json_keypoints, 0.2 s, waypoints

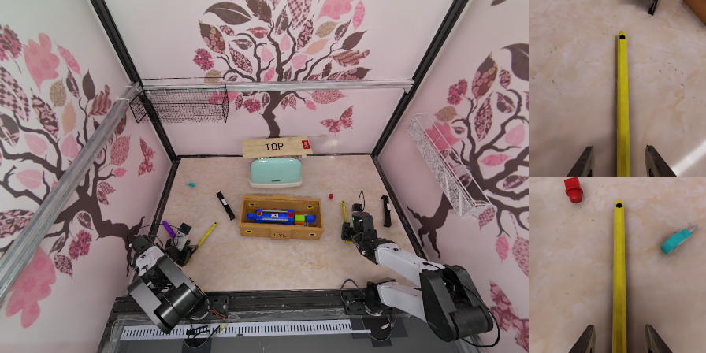R 281 -295 37, 69 -10 -72, -13 -99 0, 39. L 212 369 47, 60 -37 -71, -52 -86 1, 39. Camera -128 71 888, 64 -1 -77, -2 -100 -1
{"right": {"points": [199.2, -283.0, 123.8, 285.4, -265.3, 37.1, 277.5, -323.8, 37.4]}, "left": {"points": [140.6, 413.1, 132.6, 196.8, 343.7, 47.3, 227.3, 393.9, 46.7]}}

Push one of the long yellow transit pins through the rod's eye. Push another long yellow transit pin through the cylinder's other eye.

{"right": {"points": [206.8, -284.5, 114.8, 295.0, -266.8, 30.2, 287.2, -324.7, 30.2]}, "left": {"points": [145.0, 408.9, 115.2, 200.5, 338.9, 29.9, 231.3, 388.5, 29.2]}}
